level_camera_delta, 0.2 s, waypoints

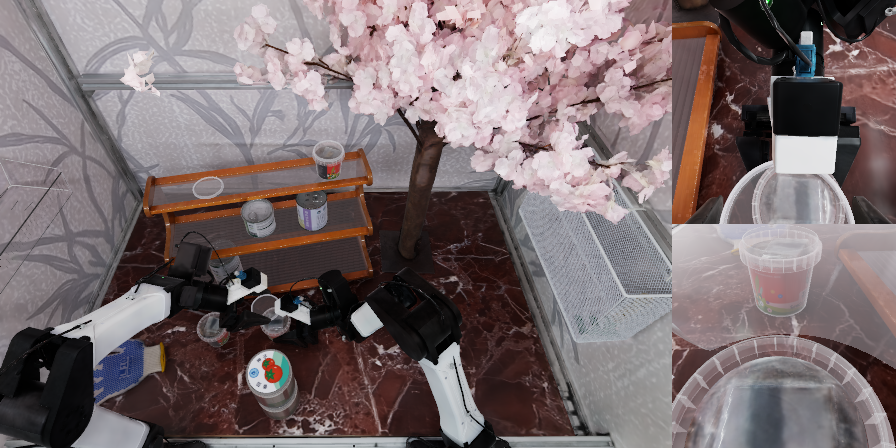R -142 867 387, -94 34 -9, -9 0 100, 58. L -164 767 394, 82 56 11, 13 1 -99, 65. Camera 887, 0 77 63, 100 0 0

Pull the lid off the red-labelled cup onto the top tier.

R500500500500500500495 L483471500499490499494
